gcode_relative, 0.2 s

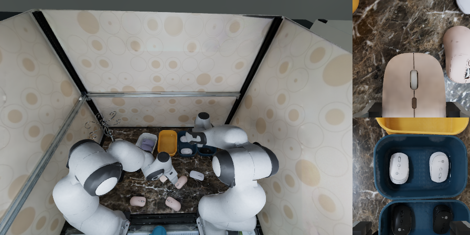R 507 -261 205, 8 -2 -100, 100 -3 8, 77. L 270 -18 94, 0 -3 -100, -75 -66 2, 55. Camera -91 -49 1128, 66 -4 -75, -3 -100 3

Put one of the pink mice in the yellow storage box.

T1 G91 G1 X-17.3 Y-11.8 Z17.6 A0.0 B0.4 C0.0 S78.0
T2 G91 G1 X15.3 Y-0.5 Z-0.4 A-0.5 B0.1 C-3.1 S13.7
